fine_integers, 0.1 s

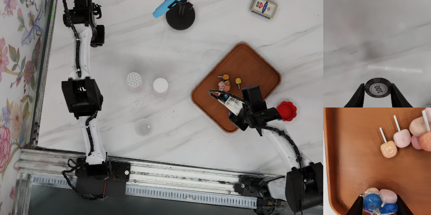R 265 -159 33, 13 22 -97, 86 -52 -1, 45. L 468 392 54, 0 0 -100, 12 -99 0, 38. Camera 131 116 1333, 9 0 -100, 11 -99 1
26462,-15902,3310,-26039,-14672,-3370,4533,46824,39233,5448,31343,1881,14,3846

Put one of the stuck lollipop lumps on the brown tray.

26974,-16002,3480,-26073,-14576,-3699,2884,46825,39234,5452,31342,1881,-1,3124
